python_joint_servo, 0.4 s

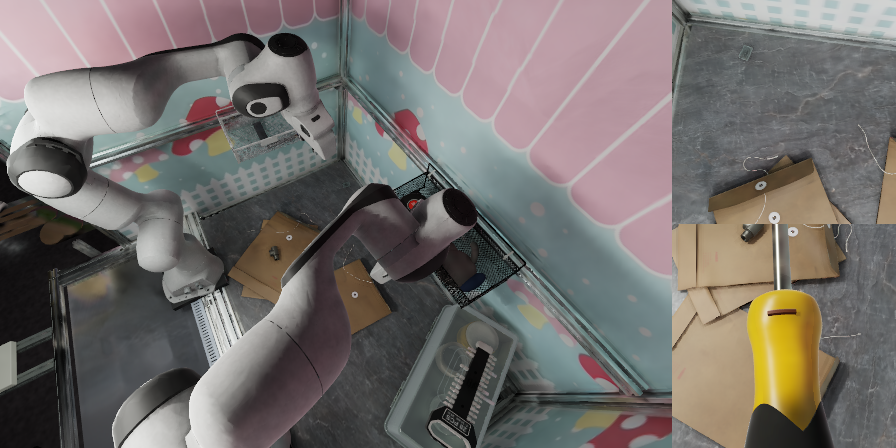R joints 9 -2 8 -110 18 105 -59, 502 -96 426, -12 26 -96, 90 44 1, 31. L joints -16 -21 6 -118 8 103 24, 462 250 510, 12 8 -99, 15 -99 -6, 48. Camera 232 -302 1087, 25 44 -86, 87 -49 0
right.servo_j([0.159, -0.038, 0.131, -1.914, 0.308, 1.824, -1.038])
right.gripper.move(0.031)
left.servo_j([-0.288, -0.373, 0.096, -2.062, 0.146, 1.798, 0.422])
left.gripper.move(0.048)

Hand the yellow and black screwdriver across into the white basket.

right.servo_j([0.163, -0.022, 0.132, -1.866, 0.336, 1.755, -1.087])
right.gripper.move(0.000)
left.servo_j([-0.477, -0.288, 0.083, -2.014, -0.047, 1.913, 0.959])
